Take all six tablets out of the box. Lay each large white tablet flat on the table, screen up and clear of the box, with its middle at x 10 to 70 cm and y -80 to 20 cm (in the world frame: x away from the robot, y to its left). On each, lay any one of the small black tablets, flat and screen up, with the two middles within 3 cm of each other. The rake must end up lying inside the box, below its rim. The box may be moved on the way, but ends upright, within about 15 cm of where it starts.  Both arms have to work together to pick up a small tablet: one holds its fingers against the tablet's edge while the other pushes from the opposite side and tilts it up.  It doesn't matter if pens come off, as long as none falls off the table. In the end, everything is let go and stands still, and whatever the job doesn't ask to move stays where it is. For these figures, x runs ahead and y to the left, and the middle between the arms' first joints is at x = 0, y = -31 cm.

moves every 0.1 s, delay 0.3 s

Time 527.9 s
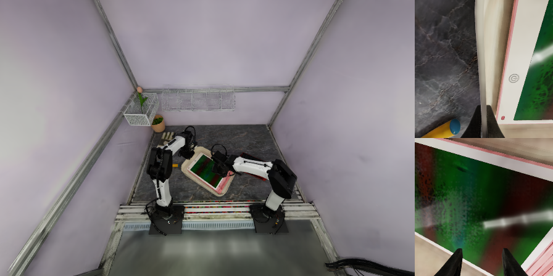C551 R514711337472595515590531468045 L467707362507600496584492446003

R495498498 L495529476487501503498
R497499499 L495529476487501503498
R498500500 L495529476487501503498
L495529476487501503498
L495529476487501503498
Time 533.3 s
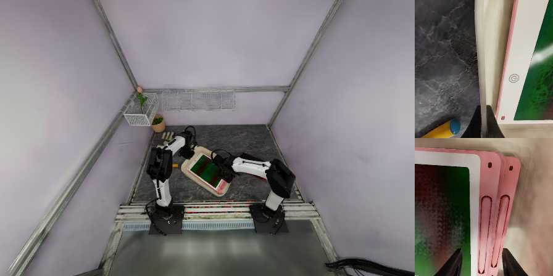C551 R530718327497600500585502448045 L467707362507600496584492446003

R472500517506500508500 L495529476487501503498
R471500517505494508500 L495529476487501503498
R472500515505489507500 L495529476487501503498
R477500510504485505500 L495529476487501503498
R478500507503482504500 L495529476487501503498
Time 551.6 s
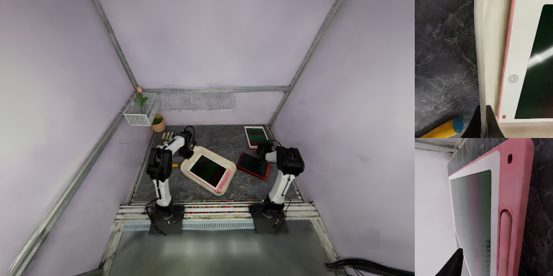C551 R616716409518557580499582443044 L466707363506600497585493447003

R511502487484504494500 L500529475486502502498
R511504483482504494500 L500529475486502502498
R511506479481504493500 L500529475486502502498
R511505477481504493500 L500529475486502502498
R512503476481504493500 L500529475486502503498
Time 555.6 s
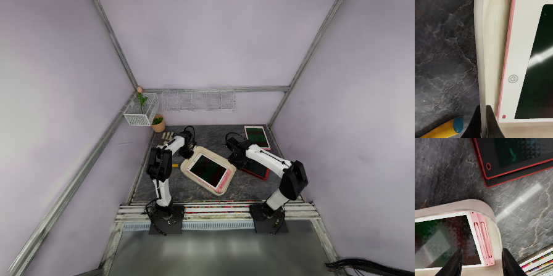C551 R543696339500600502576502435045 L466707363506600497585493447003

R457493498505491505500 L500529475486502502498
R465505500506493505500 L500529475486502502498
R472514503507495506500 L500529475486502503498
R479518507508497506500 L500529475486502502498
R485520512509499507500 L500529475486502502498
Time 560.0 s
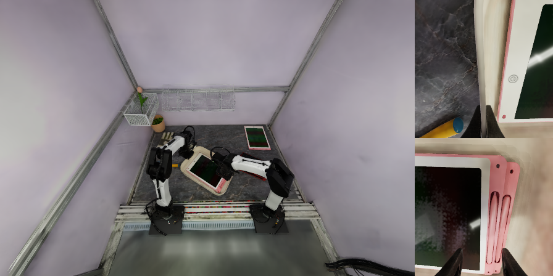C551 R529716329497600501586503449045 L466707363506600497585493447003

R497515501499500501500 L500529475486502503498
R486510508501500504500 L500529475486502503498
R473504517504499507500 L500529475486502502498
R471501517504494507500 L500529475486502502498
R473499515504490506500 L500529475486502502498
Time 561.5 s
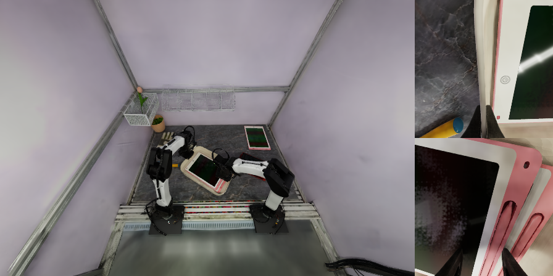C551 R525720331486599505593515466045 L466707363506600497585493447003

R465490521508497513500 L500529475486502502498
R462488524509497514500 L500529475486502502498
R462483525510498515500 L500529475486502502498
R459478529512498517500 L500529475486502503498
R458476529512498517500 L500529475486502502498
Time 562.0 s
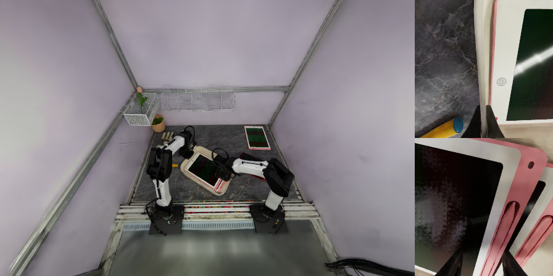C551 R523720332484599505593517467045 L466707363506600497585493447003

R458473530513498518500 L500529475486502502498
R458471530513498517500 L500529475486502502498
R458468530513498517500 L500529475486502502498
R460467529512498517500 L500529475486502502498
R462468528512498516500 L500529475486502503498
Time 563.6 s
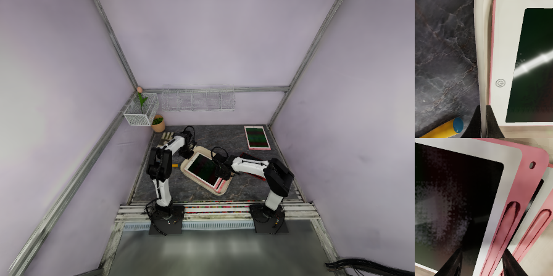C551 R522717332484599505593517467046 L466707363506600497585493447003

R466478525512498516500 L501529474486502502498
R466478525512498516500 L501529474486502502498
R466478524512498516500 L501529475486502502498
R465475530518500513500 L501529474486502502498
R464472536524502510500 L501529474486502502498
R463469534529503509500 L501529474486502502498
R463466533533505509500 L501529475486502502498
R464465532534506510500 L501529475486502502498
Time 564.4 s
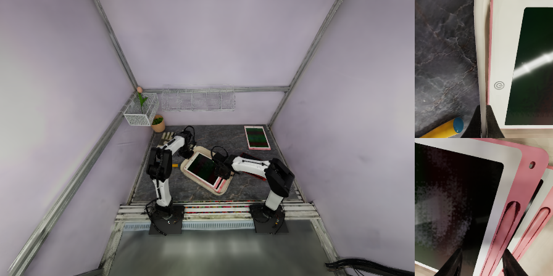C551 R522715332487599508594515469046 L465707363506600497585493448003

R465465530535507511500 L501529474486502502498
R466468529534507511500 L501529474486502502498
R467471527534507511500 L502529474486502502498
R468473526534507511500 L502529474486502502498
R469474525534507511500 L502529474486503502498
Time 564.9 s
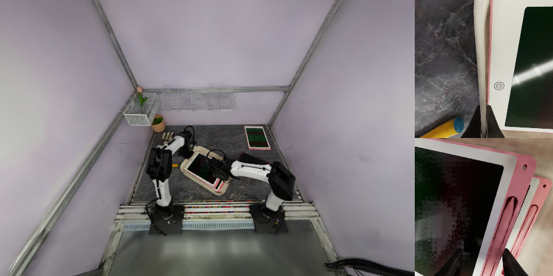C551 R522711333496595530595513472046 L465707363506600497585493448003

R471474523533508511500 L502529474486503502498
R472474522533508511500 L502529474486502502498
R474476522529511511500 L502529474486503502498
R475480522525514511500 L502529474486503502498
R476482523520520512500 L502529474486503502498
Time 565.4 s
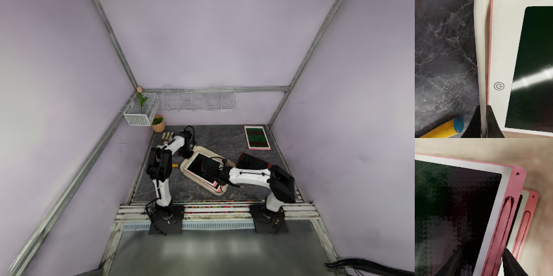C551 R521707334504585553596511474046 L465707363506600497585493448003

R476483524516525511500 L502529474486503502498
R475482525514528513500 L502529474486503502498
R474482525513528515500 L502529474486503502498
R471481523508521521500 L503528474486503502498
R468481522504513527500 L504529473486503502498
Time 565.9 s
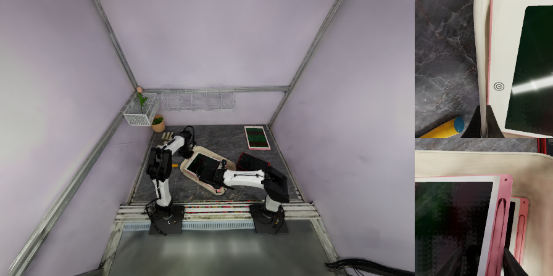C551 R521703337519577560590510458046 L465707363506600497585494448003

R466480521500506531500 L504528473486503502498
R464476521497502535500 L504529473486503502498
R465471520499497537500 L504528473486503502498
R466472518501494537500 L504529473486503502498
R470480516503492534500 L504528473486503502498
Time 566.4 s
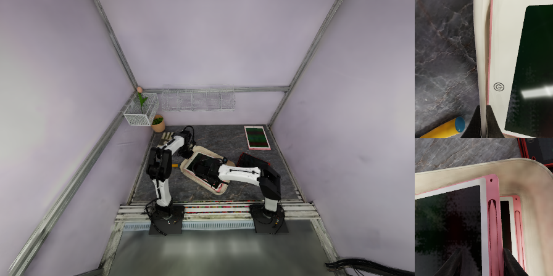C551 R520697338517585551581518444046 L465707363505600497585494448003

R474488514503490530500 L504528473486503502498
R477496513504489527500 L504529473486503502498
R479497513506489526500 L504529473486503502498
R479497513509490526500 L504528473486503502498
R479496514512492526500 L504528473486503502498
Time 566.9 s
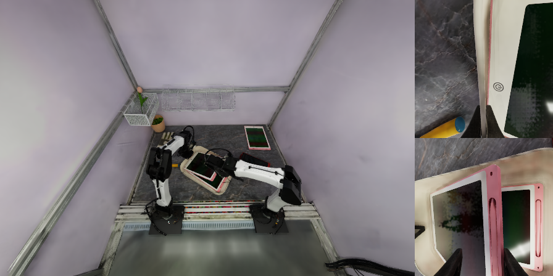C551 R516690340487587548576540449046 L465707363505600497585494448003

R479496515515495527500 L504529473486503502498
R481496515516498526500 L504528473486503502498
R482493513517499526500 L504529473486503502498
R483489513517500527500 L504529473486503502498
R486489511517500526500 L504528473486503502498
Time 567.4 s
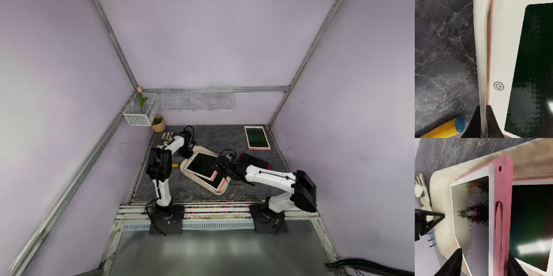C551 R513691341461575553567563460046 L465707363505600497585494448003

R489490510516500525500 L504529473486503502498
R492490508512500519500 L504528473486503502498
R493488507508500513500 L504528473486503502498
R494488506506500509500 L504529473486503502498
R498495504504500505500 L504528473486503502498
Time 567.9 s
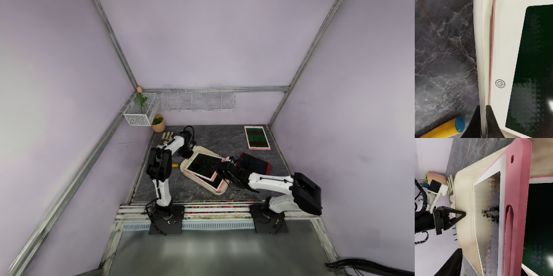C551 R510691343445555563549582471046 L465707363505600497585494448003

R500500503502500503500 L504528473486503502498
R501503502 L504529473486503502498
R502504501 L504529473486503502498
R502505501 L504529473486503502498
R502504501 L504529473486503502498
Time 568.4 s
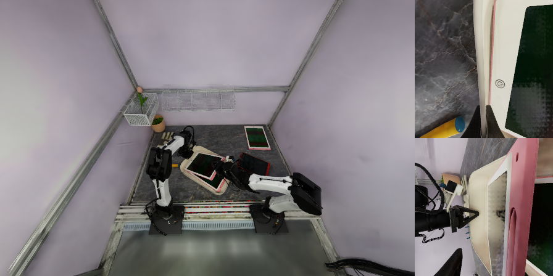C551 R508687345440548565542587475046 L465707363505600497585494448003

R501503501 L504529473486503502498
R501503501 L504528473486503502498
R501503500 L504529473486503502498
R501503500 L504529473486503502498
R501503500 L504529473486503502498
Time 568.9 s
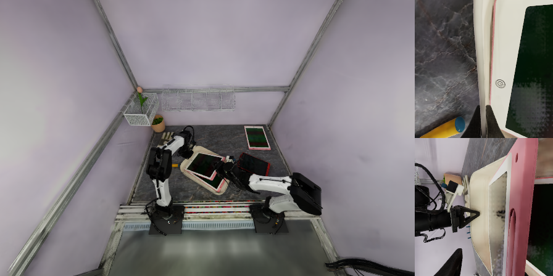C551 R508687345440547565542588475046 L465707363505600497585494448003

R501503500 L504529473486503502498
R500502500 L504528473486503502498
L504529473486503502498
L504529473486503502498
L504528473486503502498
L504528473486503502498
R502503499500500499460 L504529473486503502498
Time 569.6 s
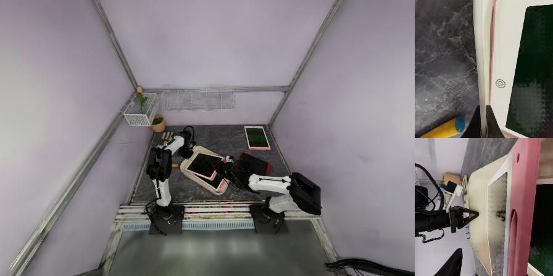C551 R508688345441547565542587475046 L465707363505600497585494448003

R503507498500500499460 L504529473486503502498
R505510497500500500476 L504529473486503502498
R504510497501500501495 L504529473486503502498
R502505499 L504528473486503502498
R502505499 L504529473486503502498
R508493496504501507496 L504529473486503502498
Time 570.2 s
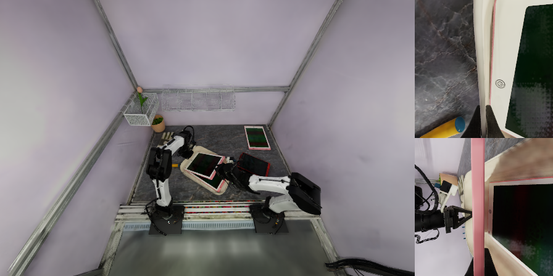C551 R510691344441548565543587475005 L465707363505600497585494448003

R515483492508501513496 L504529473486503502498
R521476488510501516496 L504528473486503502498
R521466488511501519496 L504528473486503502498
R518457490513501522496 L504529473486503502498
R516453491514500524496 L504528473486503502498
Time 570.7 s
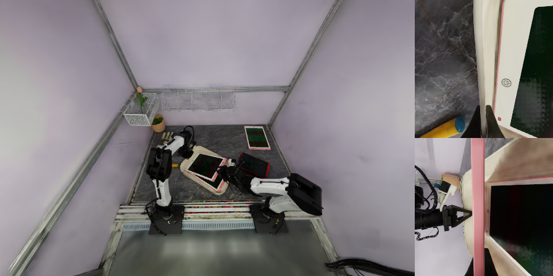C551 R515694341439544566540589477005 L465707363505600497585494448003

R518448490515500526496 L504529473486503502498
R521445488516500528496 L504529473486503502498
R520451505514505523496 L504529473486503502498
R519458523511510518496 L504529473486503502498
R516466534508513513496 L504529473486503502498
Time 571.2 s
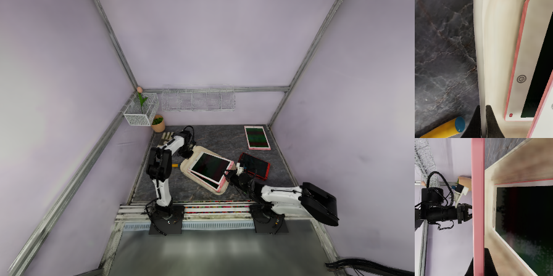C551 R526687335434524571522597487005 L465707363505600497585494448003

R515471537506514510496 L504529473486503502498
R513470539505514510496 L504529473486503502498
R512465543506515511496 L504529473486503502498
R513463546507516511496 L504528473486503502498
R513465546507517510496 L504529473486503502498
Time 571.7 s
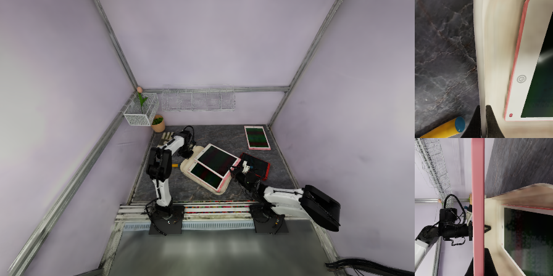C551 R535687346446522581518597485005 L465707363505600497585494448003

R514468545507517509496 L504529473486503502498
R514469545507517508496 L504529473486503502498
R516470545507517508496 L504529473486503502498
R516470545507517508496 L504529473486503502498
R516472545507517507496 L504529473486503502498
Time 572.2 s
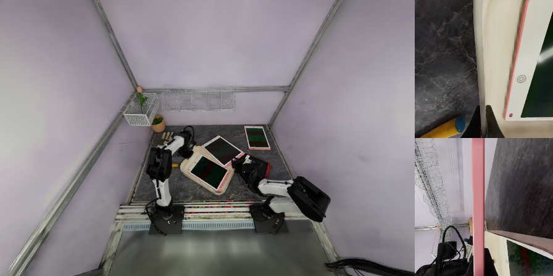C551 R543686366468524592515597480005 L465707363505600497585494448003

R517474545506518506496 L504529473486503502498
R517476544505518506496 L504528473486503502498
R518479544505518505496 L504529473486503502498
R519482544504518505496 L504529473486503502498
R519485542504518504496 L504529473486503502498
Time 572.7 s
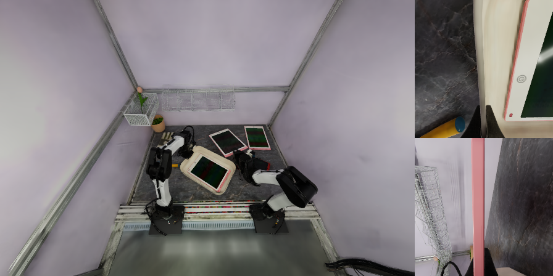C551 R551684383490523597510597478005 L465707363505600497585494448003

R518486542504518504496 L504529473486503502498
R518485543505518504496 L504529473486503502498
R517485543505517505496 L504528473486503502498
R514497537504514504496 L504529473486503502498
R511510530502511504496 L504529473486503502498
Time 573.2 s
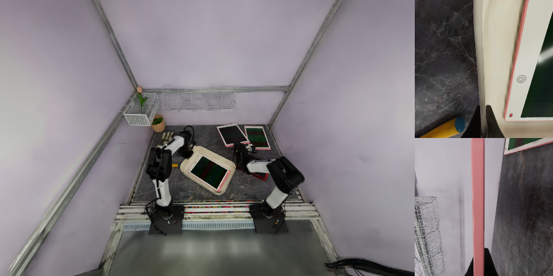C551 R559685400511524597506597475005 L465707363505600497585494448003

R508520524501509503496 L504529473486503502498
R504511517502506503496 L504529473486503502498
R501504514503504504496 L504529473486503502498
R499497512504503504496 L504529473486503502498
R499498513503502504496 L504529473486503502498
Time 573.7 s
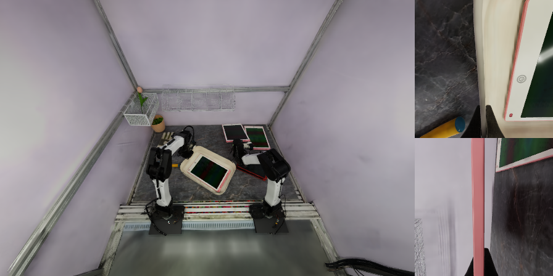C551 R564696408522529593506595469005 L465707363505600497585494448003

R499496511503502504496 L504529473486503502498
R500497509502502504496 L504529473486503502498
R498496509503501504496 L504529473486503502498
R498499509502501503496 L504529473486503502498
R498502509 L504529473486503502498
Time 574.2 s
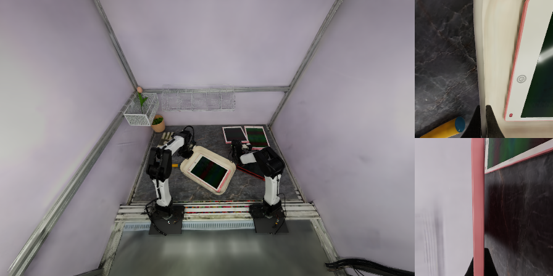C551 R564701410523531592505594467005 L465707363505600497585494448003

R498503508500500501496 L504529473486503502498
R498505506 L504529473486503502498
R499507505498500500496 L504529473486503502498
R499508505 L504529473486503502498
R499507504 L504529473486503502498
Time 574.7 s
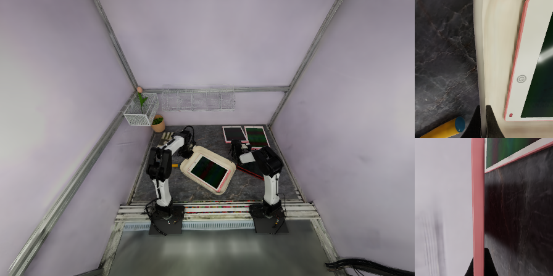C551 R564702412524531592502595468005 L465707363505600497585494448003

R499506503497499499496 L504528473486503502498
R499506502497499499496 L504529473486503502498
R499506502497499499496 L504529473486503502498
R499506502497499499496 L504529473486503502498
R499506502497499499496 L504529473486503502498
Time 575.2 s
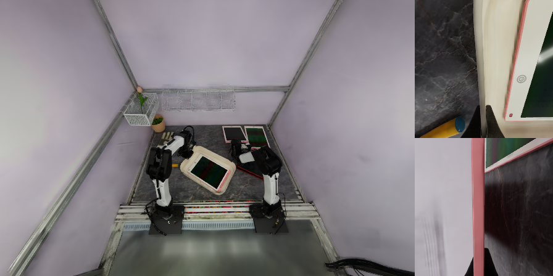C551 R564702413524530592501595468005 L465707363505600497585494448003

R499506500497499499496 L504529473486503502498
R499506499497499499496 L504529473486503502498
R499506498 L504529473486503502498
R499506498 L504528473486503502498
R499506498 L504529473486503502498
R500506498 L504529473486503502498
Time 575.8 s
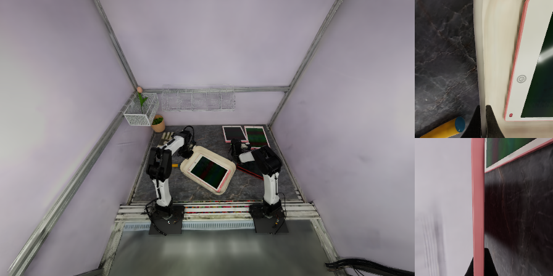C551 R564702414524531592501595468005 L465707363505600497585494448003

R500506498 L504529473486503502498
R500506498 L504529473486503502498
R500505498 L504529473486503502498
R500505498 L504529473486503502498
R500504499 L504529473486503502498
R500504499 L504529473486503502498
R500504499 L504529473486503502498
R500504499 L504529473486503502498
R500504499 L504528473486503502498
R500503499 L504529473486503502498
R500503499 L504529473486503502498
R500503499 L504529473486503502498
R500503499 L504529473486503502498
R500502500494500499540 L504529473486503502498
R500502501489500499540 L504529473486503502498
R500505499485501501527 L504529473486503502498
R500496502488503504500 L504529473486503502498
R500493499491504505500 L504529473486503502498
R500494496492505505500 L504529473486503502498
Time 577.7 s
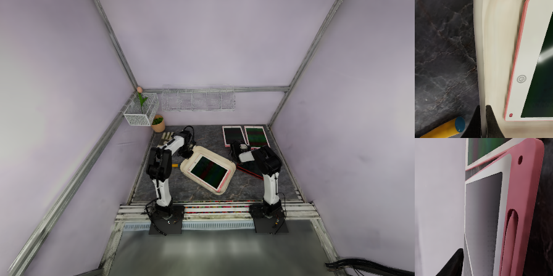C551 R564714410523549584509585448044 L465707363505600497585494448003

R500498491490504505500 L504528473486503502498
R500503487486503504500 L504529473486503502498
R501505483484503503500 L504529473486503502498
R501507480483502503500 L504529473486503502498
R501505478483502502500 L504529473486503502498
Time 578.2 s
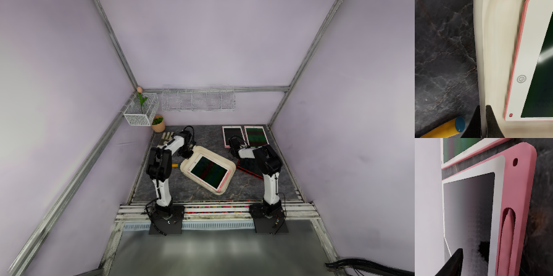C551 R564717408525563574506575434044 L465707363505600497585494448003

R502503476483502501500 L504529473486503502498
R503503473484502501500 L504529473486503502498
R503502470485502501500 L504529473486503502498
R503491470487502501500 L504529473486503502498
R502480474488502501500 L504529473486503502498
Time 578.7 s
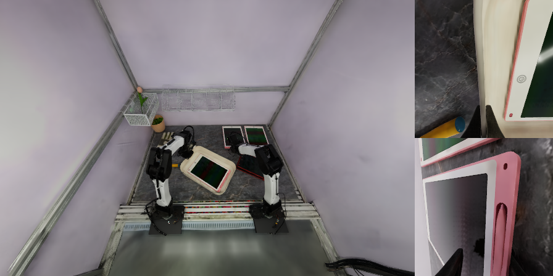C551 R563718404525575561504562422044 L465707363505600497585494448003

R502464480490502500500 L504529473486503502498
R501447488494502501500 L504529473486503502498
R494428491499499502500 L504529473486503502498
R486414492503495503500 L504529473486503502498
R487428497507496503500 L504529473486503502498
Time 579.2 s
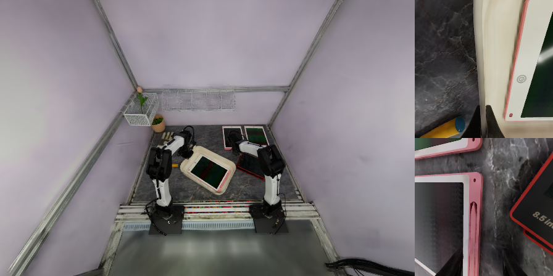C551 R565719391526588539507539408044 L465707363505600497585494448003

R481444490505491502500 L504529473486503502498
R478458483501488501500 L504529473486503502498
R479465486502489501500 L504529473486503502498
R475461486503487502500 L504529473486503502498
R472459485503485503500 L504529473486503502498
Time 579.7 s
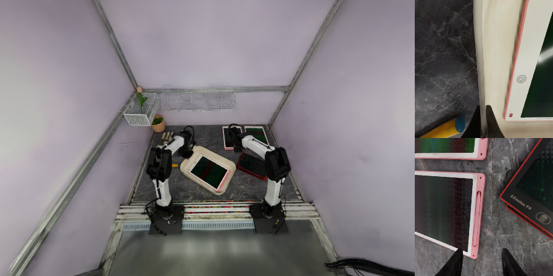C551 R560702382522592531517528405044 L465707363505600497585494448003

R476461492505488504500 L504529473486503502498
R474464489504487505500 L504529473486503502498
R473467485503485504500 L504529473486503502498
R476469490505488504500 L504529473486503502498
R472470488504486505500 L504529473486503502498
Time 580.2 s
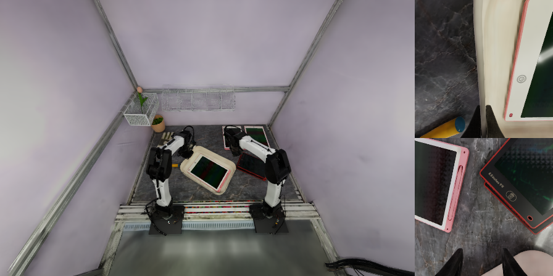C551 R553699371518596522534515407044 L465707363505600497585494448003

R471471486503485505500 L504529473486503502498
R476472492505489506500 L504529473486503502498
R473473488504487506500 L504528473486503502498
R471474485503486506500 L504529473486503502498
R475474491505489506500 L504529473486503502498
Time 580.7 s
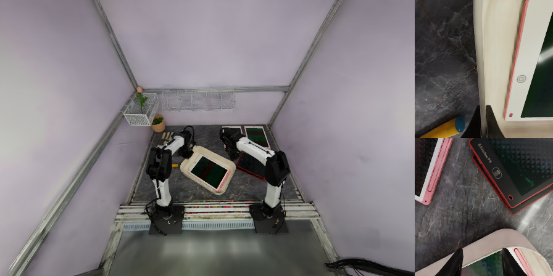C551 R545698359515598512551503414044 L465707363505600497585494448003

R472476488504487506500 L504529473486503502498
R471478484501485506500 L504529473486503502498
R475479490503488506500 L504529473486503502498
R472482486501487506500 L504529473486503502498
R471487483499486505500 L504529473486503502498
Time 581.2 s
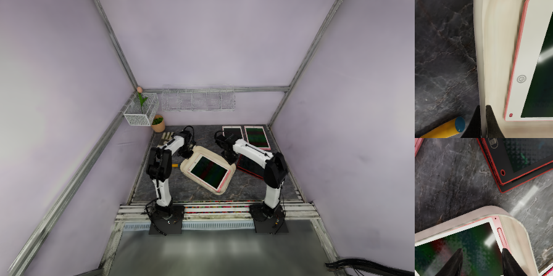C551 R538696348513599504566494425044 L465707363505600497585494448003

R475488489501489505500 L504529473486503502498
R472494485499487504500 L504529473486503502498
R472498482497486503500 L504528473486503502498
R475497489500489503500 L504529473486503502498
R480507489499490502500 L504529473486503502498
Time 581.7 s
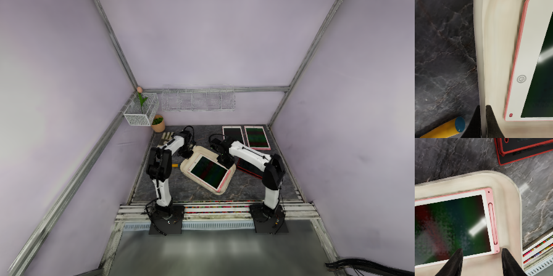C551 R531694337513599495578486438044 L465707363505600497585494448003

R487515492499492501500 L504529473486503502498
R489517495500494501500 L504529473486503502498
R493521497502496501500 L504529473486503502498
R494520502504498503500 L504529473486503502498
R494518506507499504500 L504529473486503502498
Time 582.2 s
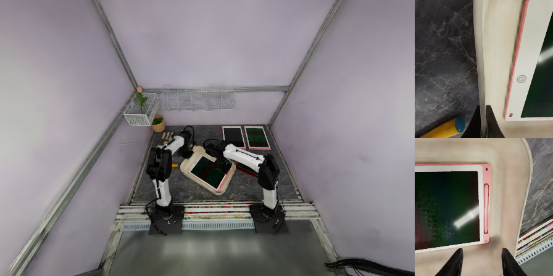C551 R529699330518597486584477450044 L465707363505600497585494448003

R491515509508500506500 L504529473486503502498
R489511511509500507500 L504529473486503502498
R488508513510500507500 L504528473486503502498
R488506513510500507500 L504529473486503502498
R489505513510500507500 L504529473486503502498
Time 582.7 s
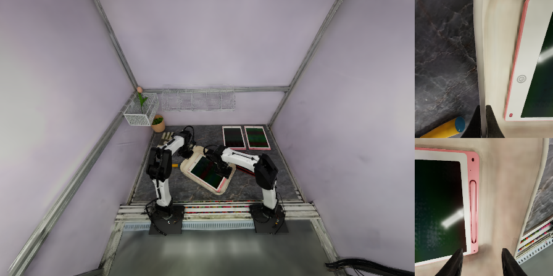C551 R532707325523595481583471453044 L465707363505600497585494448003

R490505512510501506500 L504529473486503502498
R490505513510501507500 L504529473486503502498
R488501514510501507500 L504529473486503502498
R487498514510501507500 L504529473486503502498
R487496515510501507500 L504529473486503502498
